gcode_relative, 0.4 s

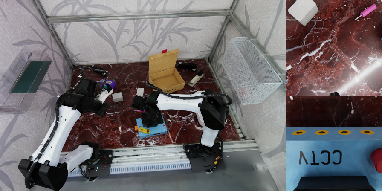R 148 -24 78, 0 1 -100, 14 -99 -1, 64. L 200 217 198, 36 -27 -89, -60 -80 0, 0. Camera -199 32 872, 57 -2 -82, -6 -100 -2

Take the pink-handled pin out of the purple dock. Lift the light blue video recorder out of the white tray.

T1 G91 G1 X-1.6 Y-2.9 Z-16.2 A-0.3 B-0.1 C0.2 S22.4
T2 G91 G1 X0.4 Y0.2 Z-0.3 A0.0 B0.1 C0.0 S0.0
